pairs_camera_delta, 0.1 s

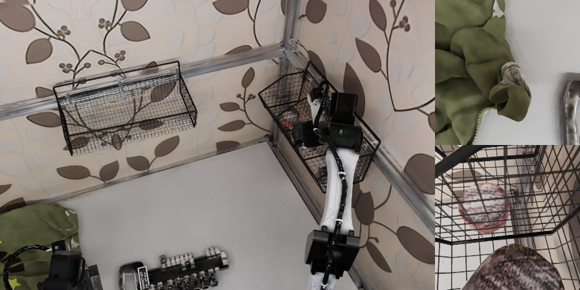R 258 -41 1122, -16 -11 98, 98 -15 15, 93. L -364 349 1028, -20 12 97, 94 -25 22, 93. Camera 1162, -1 -67 -74

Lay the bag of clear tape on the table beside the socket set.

R: position x=+0 y=+10 z=+18 rotation rx=-2.3 ry=+1.0 rz=-0.9 grip=+1 | L: position x=+0 y=+0 z=+0 rotation rx=+0.1 ry=-0.1 rz=+0.0 grip=+1
